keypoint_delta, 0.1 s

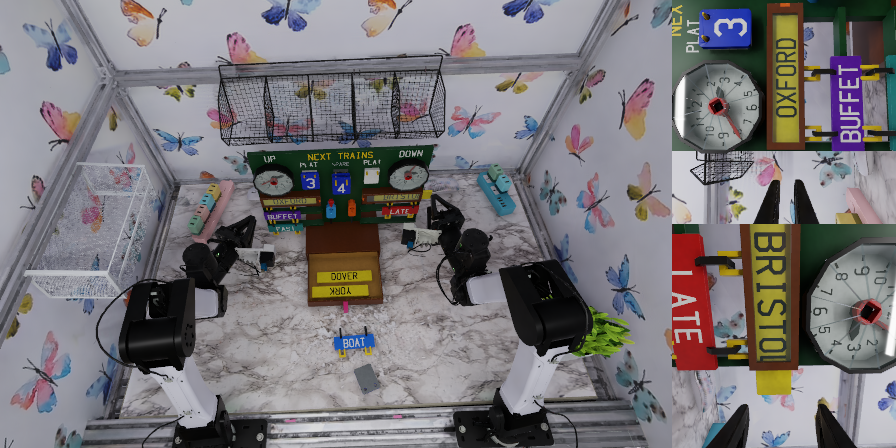R 231 768 584, -26 -2 97, 1 -100 -1, 48. L -231 774 544, 44 1 90, 0 100 0, 9. Camera 945, -2 82 57, 100 2 0

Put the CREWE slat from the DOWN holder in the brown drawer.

R498504508499509499499500502 L500500500500496500500505500
